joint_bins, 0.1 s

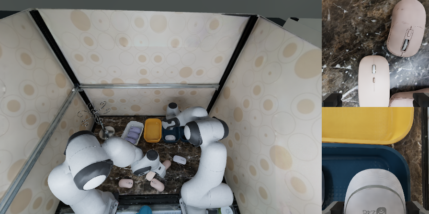R joints -3 31 14 -117 -19 154 -19, 609 -183 108, 14 0 -99, 99 -1 14, 59. L joints -39 10 -18 -158 10 166 13, 192 -26 82, -2 1 -100, -57 -82 1, 77. Camera -91 -49 1128, 66 -4 -75, -3 -100 3

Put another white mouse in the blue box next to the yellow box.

128 128 128 128 128 128 128 61 128 128 128 128 128 128 129 249
